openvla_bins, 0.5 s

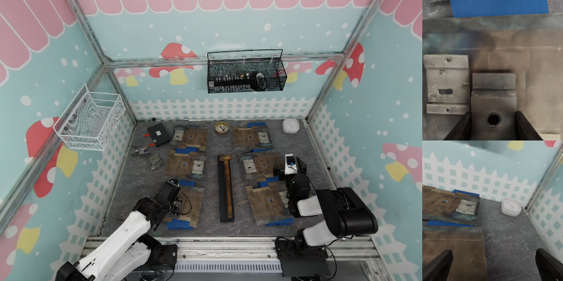R 364 99 893, 8 -71 70, 96 -13 -24, 93. L -168 295 821, 7 29 96, 98 14 -11, 47. Camera 906, -2 -61 -80

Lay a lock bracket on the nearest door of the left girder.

128 128 128 128 128 128 253 137 131 137 126 127 128 114
